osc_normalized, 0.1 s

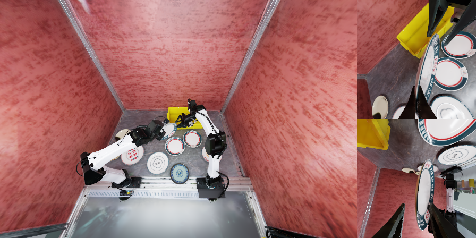R 364 -54 250, -8 79 -60, -98 -18 -12, 40. L 296 56 278, 72 -21 -66, -56 -74 -37, 5. Camera -129 -65 924, 63 0 -78, 1 -100 1

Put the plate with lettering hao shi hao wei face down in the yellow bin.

[0.000, 0.016, -0.014, 0.002, -0.003, 0.007, 0.26, 0.000, 0.000, 0.000, 0.000, 0.000, 0.000, 1.00]
